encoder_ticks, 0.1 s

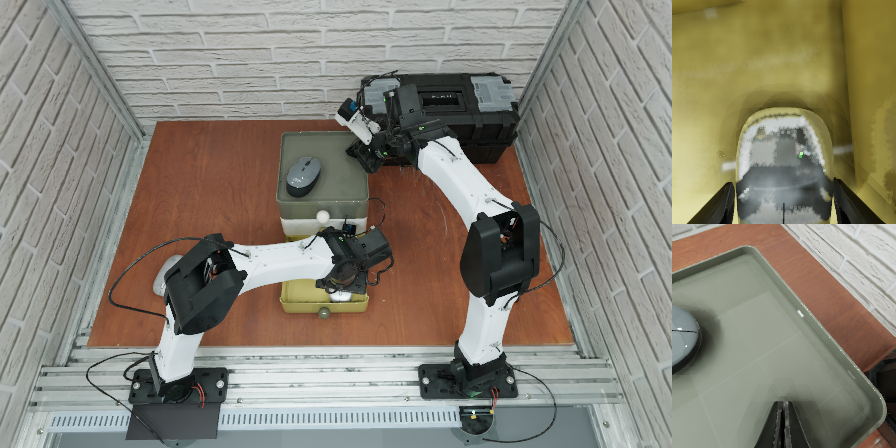R joints 19 108 98 -37 -26 -28, 457 -73 222, 44 62 -66, 83 -55 4, 0. L joints -62 118 85 -49 -12 -52, 223 -46 33, 25 -2 -97, -16 -99 -2, 66. Camera -141 -39 908, 51 1 -86, -1 -100 -2
2269,3274,3168,1624,1755,1724,0,1340,3394,3019,1485,1910,1455,66

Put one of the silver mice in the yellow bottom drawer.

2276,3283,3163,1608,1733,1724,0,1343,3337,3117,1344,1912,1459,67
